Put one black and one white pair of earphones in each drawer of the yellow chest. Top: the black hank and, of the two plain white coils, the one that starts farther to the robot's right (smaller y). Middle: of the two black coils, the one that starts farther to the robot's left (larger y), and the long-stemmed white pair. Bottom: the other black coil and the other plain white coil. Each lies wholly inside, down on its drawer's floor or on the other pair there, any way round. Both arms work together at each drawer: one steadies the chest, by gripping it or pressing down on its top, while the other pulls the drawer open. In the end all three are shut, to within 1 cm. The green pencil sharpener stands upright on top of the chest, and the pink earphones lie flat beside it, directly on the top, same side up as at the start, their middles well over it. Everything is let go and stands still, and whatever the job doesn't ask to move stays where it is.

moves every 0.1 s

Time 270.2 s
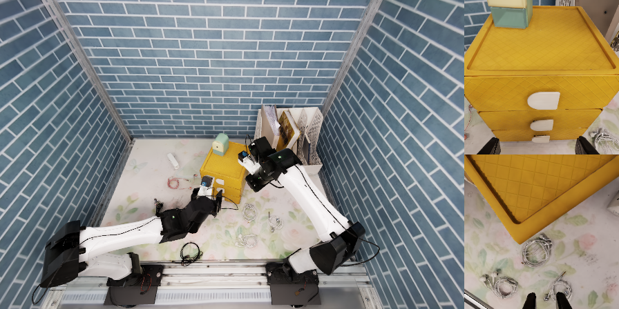C550 R519665350479593529579499561017 L481673346529537588595499469059

R488486546507516508500 L503505499
R488489550508517507500 L503504499
R488491552509517507500
R489492554510518507500
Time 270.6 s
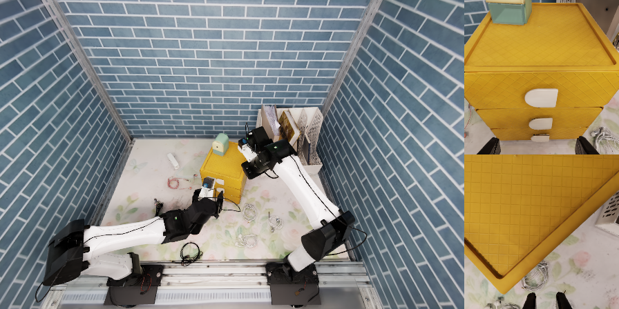C550 R516661363478590538587501549017 L482674346528537589595500470059

R490495555510518506500
R491496552510517506500
R491497548509515505500
R493498542508513505500
